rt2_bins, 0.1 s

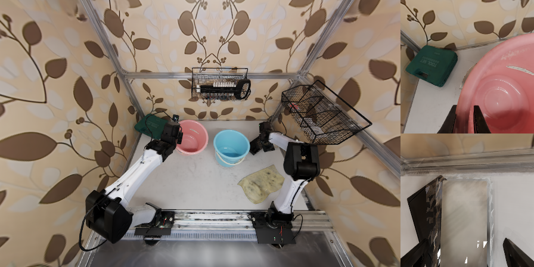R 455 -422 55, 32 -53 -79, -95 -12 -30, 87. L 398 222 253, 83 12 -54, -3 -97 -25, 18. Camera -55 64 798, 63 1 -78, 1 -100 0

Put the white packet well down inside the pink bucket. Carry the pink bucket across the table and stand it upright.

0 129 127 125 128 128 128 20 128 128 128 128 128 128 255
